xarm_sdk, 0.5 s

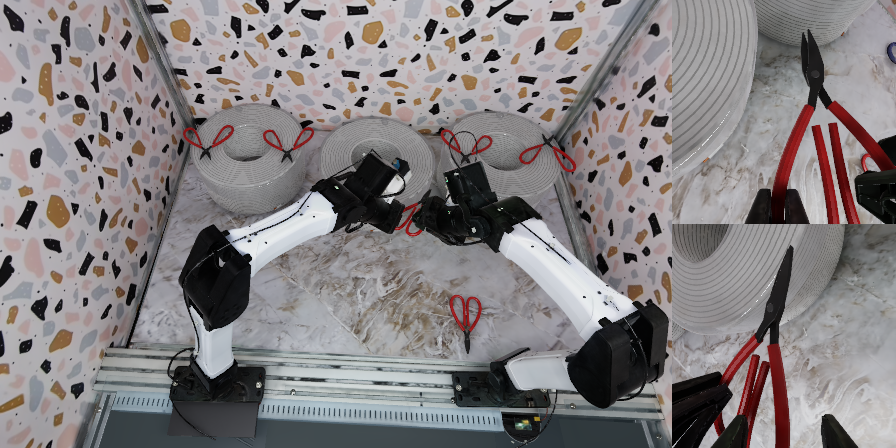R 313 -141 197, 47 32 -82, -23 -85 -46, 41. L 340 -77 188, 37 -56 -74, -63 -74 24, 9. Camera -147 48 931, 52 1 -85, 2 -100 0
right.set_servo_cartesian([313.4, -141.3, 197.4, -150.6, -18.9, -25.5])
right.set_gripper_position(379)
left.set_servo_cartesian([339.6, -76.9, 187.5, 161.9, -38.6, -29.2])
left.set_gripper_position(78)

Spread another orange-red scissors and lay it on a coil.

right.set_servo_cartesian([315.0, -141.5, 198.2, -150.3, -19.2, -26.0])
right.set_gripper_position(338)
left.set_gripper_position(0)
